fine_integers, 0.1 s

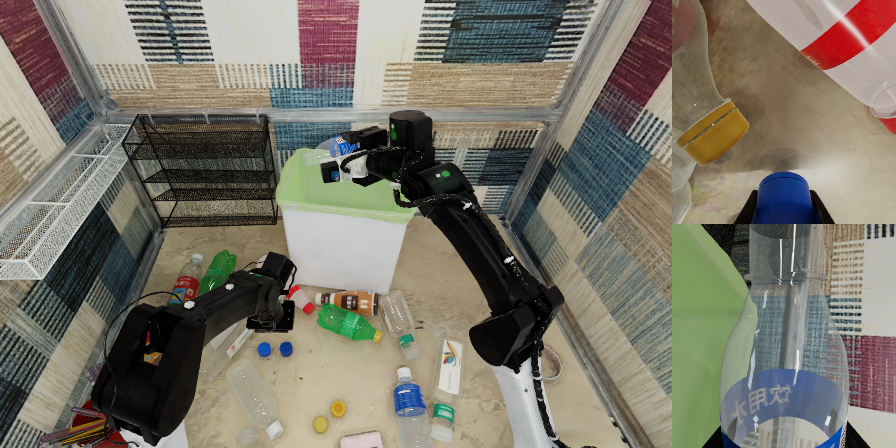R 558 0 402, 80 56 -24, 23 8 97, 56. L 357 171 36, 23 -5 -97, -7 -100 3, 29. Camera -64 62 804, 70 -5 -71, -5 -100 1
55848,-42,40248,10378,18484,15021,5574,35743,17121,3570,30767,-1091,3577,2892

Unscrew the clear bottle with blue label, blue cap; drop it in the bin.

57595,-3062,39508,11229,17758,14028,1562,34777,17720,2491,31177,-1021,3086,0
